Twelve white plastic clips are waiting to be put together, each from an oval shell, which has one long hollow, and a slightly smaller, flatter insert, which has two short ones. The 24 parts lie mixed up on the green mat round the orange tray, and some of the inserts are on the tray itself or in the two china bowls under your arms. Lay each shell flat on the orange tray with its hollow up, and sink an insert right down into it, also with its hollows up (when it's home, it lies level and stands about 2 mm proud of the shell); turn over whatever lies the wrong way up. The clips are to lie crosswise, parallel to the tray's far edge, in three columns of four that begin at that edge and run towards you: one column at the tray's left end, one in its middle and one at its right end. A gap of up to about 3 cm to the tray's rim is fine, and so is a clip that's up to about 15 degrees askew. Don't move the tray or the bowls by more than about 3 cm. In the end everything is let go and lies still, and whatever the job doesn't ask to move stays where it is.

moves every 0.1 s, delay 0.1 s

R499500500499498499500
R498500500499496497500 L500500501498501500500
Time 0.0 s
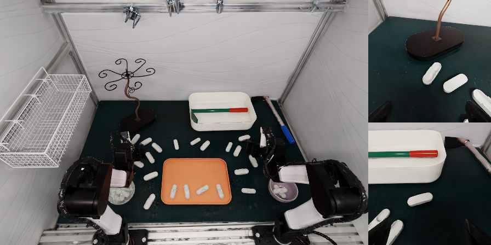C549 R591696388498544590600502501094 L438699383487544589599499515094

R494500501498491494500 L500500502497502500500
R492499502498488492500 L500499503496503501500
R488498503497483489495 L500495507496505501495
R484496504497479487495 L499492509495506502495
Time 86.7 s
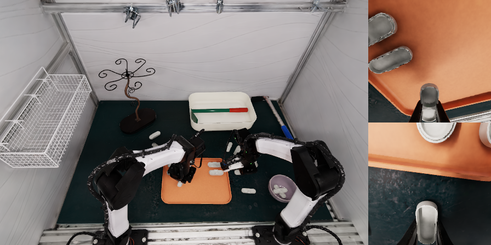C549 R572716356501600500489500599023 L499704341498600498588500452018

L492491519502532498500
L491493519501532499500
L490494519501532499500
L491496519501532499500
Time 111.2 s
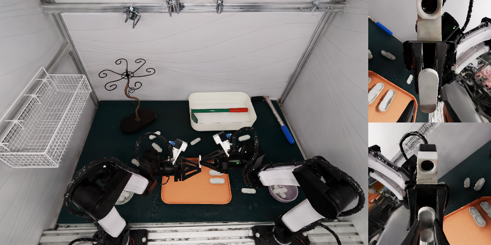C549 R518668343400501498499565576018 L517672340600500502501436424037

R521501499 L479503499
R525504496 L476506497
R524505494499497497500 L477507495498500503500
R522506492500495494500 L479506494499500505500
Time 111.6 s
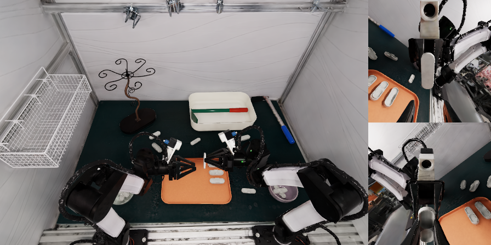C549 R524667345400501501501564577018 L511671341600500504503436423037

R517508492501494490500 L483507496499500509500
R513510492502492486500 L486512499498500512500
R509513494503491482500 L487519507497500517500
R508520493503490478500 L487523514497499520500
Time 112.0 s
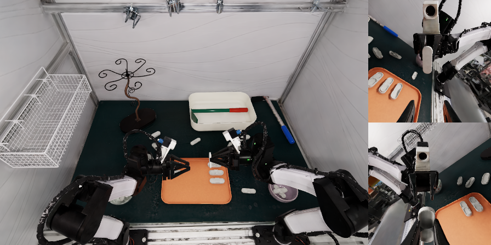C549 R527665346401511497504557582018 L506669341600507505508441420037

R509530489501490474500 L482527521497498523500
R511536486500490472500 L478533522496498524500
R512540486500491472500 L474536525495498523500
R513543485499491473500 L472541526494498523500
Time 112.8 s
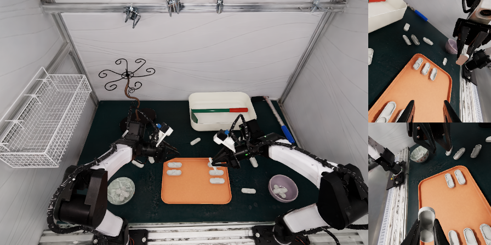C549 R531676345416553489514542590018 L494677361591540511532451419037

R509525493501493482500 L472529527497499516500
R509525494501494482500 L472529527496499516500
R509524494501494482500 L473528526496499516500
R509524494501494482500 L473528527496500516500
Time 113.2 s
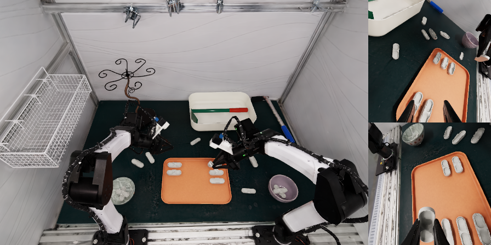C549 R533681345426567487515534593018 L487681373584553515541458419037

R509525495501494482500 L472529527496499516500
R509524495501495482500 L472529526495499516500
R510524495501495482500 L471530525495499516500
R510524496501495482500 L471530526495499516500
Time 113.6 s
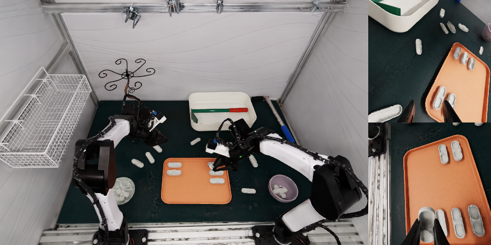C549 R534686344439578488514526596018 L479685385575564518547467418037

R510523496501495482500 L472530526495499515500
R511524496502495481500 L471531526494498516500
R511523496502495480500 L471531526494498517500
R511521496501495482500 L474530521494498515500
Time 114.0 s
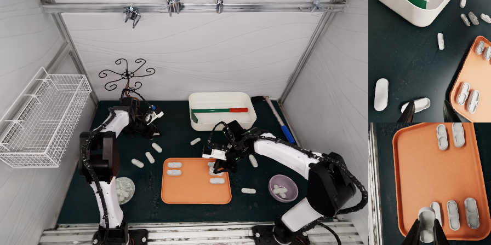C549 R535692344454588490512517598018 L472689396565573521553476418037

R511521497502495480500 L473530520494498517500
R512521496503494477500 L473531519494497518500
R512521496504494475500 L474532518495497520500
R513521496504494473500 L476533515495496522500
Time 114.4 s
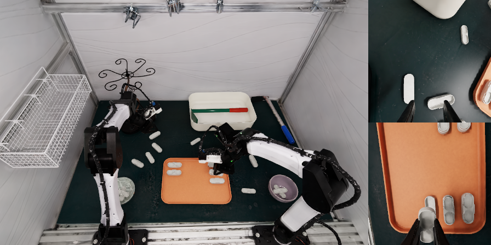C549 R536696345471596495507507599018 L465692406552582525558488419037

R515523496503495475500 L480537507494496520500
R515525496503496476500 L484539503494497519500
R514525496501498481500 L491540498494498515500
R512523497500500485500 L494539497495498511500
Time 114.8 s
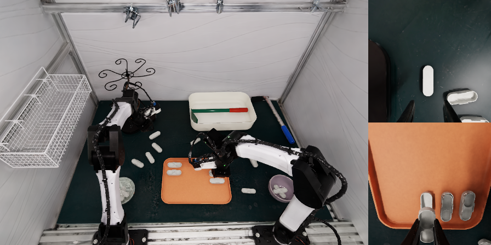C549 R537701345492600501500499600018 L460698409536590526561498421037

R511520497499501489500 L495537496495498508500
R509515497498502492500 L495534494494498505500
R507515495497502494500 L496532494494498504500
R507516494496502496500 L498532494494498502500
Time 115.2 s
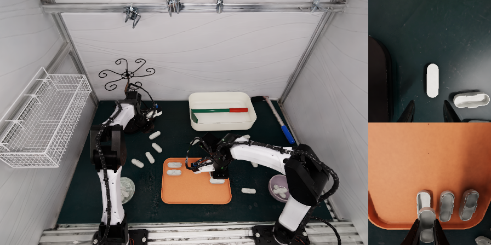C549 R538704346498600504499496600018 L460700410531591528562503421037

R507518493496502496500 L499535492493498502500
R507519492495502496500 L499535491492498501500
R508519491495502496500 L500534491492498501500
R508519490495502496500 L500533491493499501500
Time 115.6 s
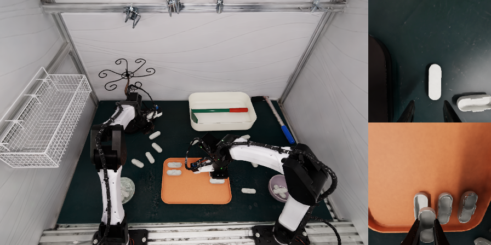C549 R538705347498600505499495600018 L459703411530591528562504421037

R509517490495502496500 L500530491493499501500
R508514490495502496500 L499528491493499501500
R508513490494502496500 L500526491493499501500
R508513490494502496500 L500526490493499501500
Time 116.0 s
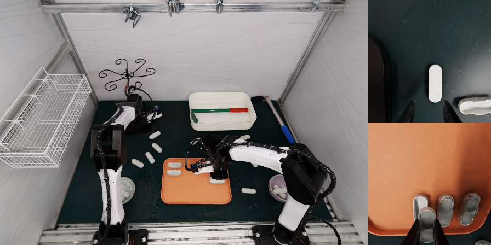C549 R538706347498600505499495600018 L459704411530591528562504421037

R508513490494502496500 L500526490492499501500
R507511490495502496500 L499526489492499501500
R505506493496502498500 L499523490493499501500
R503502495497501499500 L499514492495499501500
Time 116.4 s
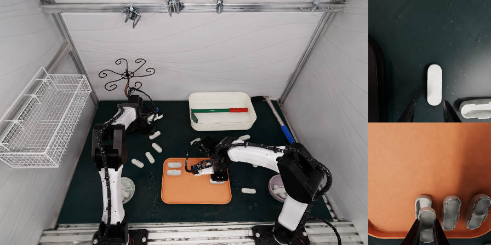C549 R539709345501600502500498600018 L459710409529593524562501421037

R502500496 L500504496
R502500497
R501500498 L500498499
L500498500
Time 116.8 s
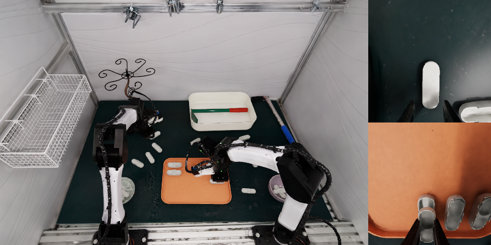C549 R540709344502600500501500600018 L459711408529593523562500422037

L500498500
L500498500
L500498501
L500498501
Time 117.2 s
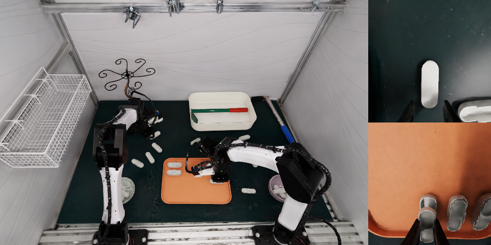C549 R540710344502600499501501600018 L459711408529593522562499422037

L500498501
L500498501
L500498501
L500498501
L500498501
L500498501
L500498501
L500498501
L500498501
R499501501 L500500501
R499502501 L501503501
R499503501 L501505501
R499503501 L502508502
R499503502 L502510501
R498504502 L503513501
R498505502 L502516499
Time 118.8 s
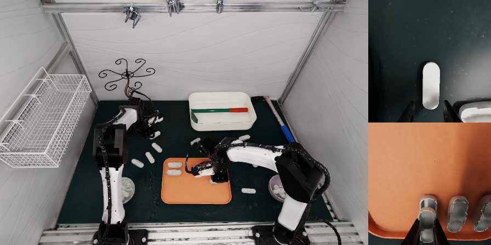C549 R540710344502600499501501600018 L460711409529593523562500422037

R498505501 L501518498
R499504501 L501517498
R500503501 L500515498
R500503500 L500514498
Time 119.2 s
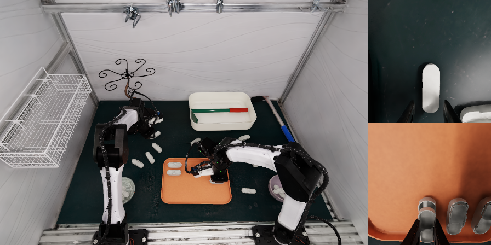C549 R539711344502600500501500600018 L460712409529593524562501422037

R500503500 L500514498
R501503499 L500514497
R501502500 L500514497
L500513497
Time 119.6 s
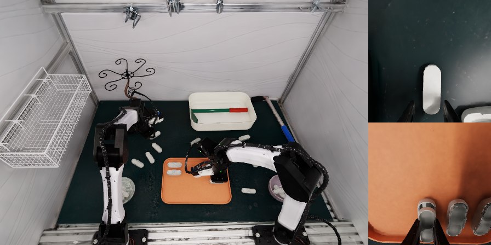C549 R539712344502600500501500600018 L460714409529593524562501422037

L500508498
L501503499
L501499500
hold
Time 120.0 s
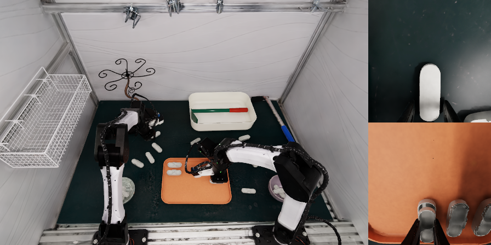C549 R539712344501600500501500600018 L460716409529593522563500422037

hold
hold
hold
R500500500500501500514 L500499499500500499480
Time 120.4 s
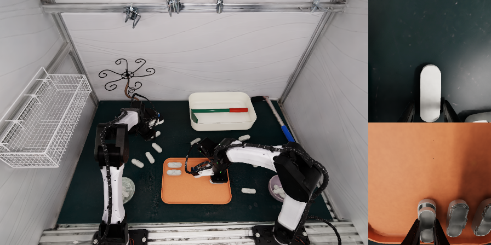C549 R539712344501600500501500600018 L460716409529593523563500422037

R500500500500501500509 L500499499500500500480
R500500500500500500505 L500499498500500499488
L500499498499500499495
L500499498499500499495
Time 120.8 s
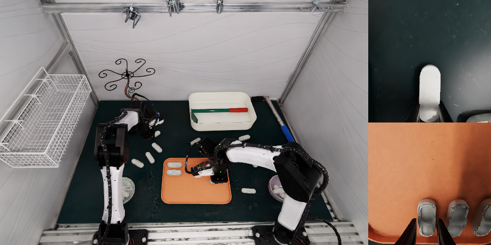C549 R539712344501600500501500600027 L460716409529593524563501422023

L500499498499500500495
L500499498499500500505
L500499498
L500499498
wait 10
R500498500 L500496499
R500497500 L500493499
R500492500 L500486500
R500488500 L500478502
R500481500499502502500 L500467504501500498500
